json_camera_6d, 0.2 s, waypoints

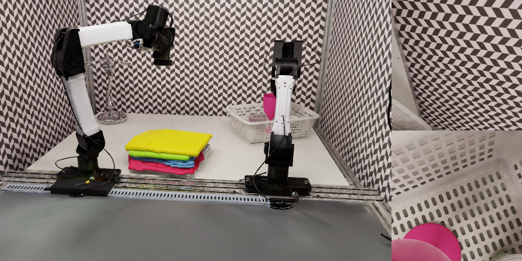R 376 -137 1501, 5 65 76, 99 4 -10, 17. L -98 -307 1312, 28 6 96, 10 -99 3, 90. Camera 541, 0 -94 -34
{"right": {"position": [0.376, -0.137, 1.501], "rotation": [0.097, -0.762, 0.640, 0.994, 0.044, -0.099], "gripper": 0.017}, "left": {"position": [-0.098, -0.307, 1.312], "rotation": [-0.954, -0.085, 0.287, 0.097, -0.995, 0.030], "gripper": 0.090}}

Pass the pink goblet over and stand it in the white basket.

{"right": {"position": [0.375, -0.144, 1.500], "rotation": [0.088, -0.774, 0.627, 0.995, 0.037, -0.094], "gripper": 0.031}, "left": {"position": [-0.098, -0.307, 1.312], "rotation": [-0.954, -0.085, 0.286, 0.098, -0.995, 0.030], "gripper": 0.090}}
